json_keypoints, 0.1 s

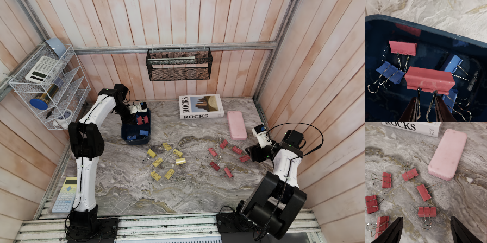R 280 -403 135, 66 25 -71, 34 -94 -2, 62. L 508 189 86, 15 -26 -95, -93 -36 -5, 21. Camera -142 -72 857, 64 -1 -77, -4 -100 -2
{"right": {"points": [200.4, -433.6, 219.5, 265.7, -364.5, 135.5, 293.9, -441.9, 134.2]}, "left": {"points": [490.2, 220.8, 200.3, 489.3, 182.1, 84.9, 527.7, 196.9, 87.0]}}

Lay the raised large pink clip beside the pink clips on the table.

{"right": {"points": [200.5, -433.6, 219.5, 265.7, -364.6, 135.4, 293.8, -441.6, 134.0]}, "left": {"points": [481.9, 226.6, 216.2, 486.7, 191.1, 100.9, 511.2, 200.3, 102.1]}}
